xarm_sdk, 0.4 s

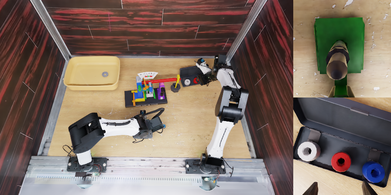R 511 -337 73, 43 25 -87, 50 -86 0, 56. L 173 19 19, 26 0 -97, 0 -100 0, 14. Camera -137 -15 981, 49 2 -87, 2 -100 -1
right.set_servo_cartesian([511.1, -337.0, 73.3, 179.9, -29.9, 30.3])
right.set_gripper_position(501)
left.set_servo_cartesian([173.1, 18.6, 19.0, -179.9, -15.0, 0.2])
left.set_gripper_position(125)

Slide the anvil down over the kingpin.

right.set_servo_cartesian([511.2, -337.0, 73.4, 179.8, -29.9, 30.3])
right.set_gripper_position(496)
left.set_servo_cartesian([173.7, 19.5, 18.7, -179.9, -15.1, 0.0])
left.set_gripper_position(262)
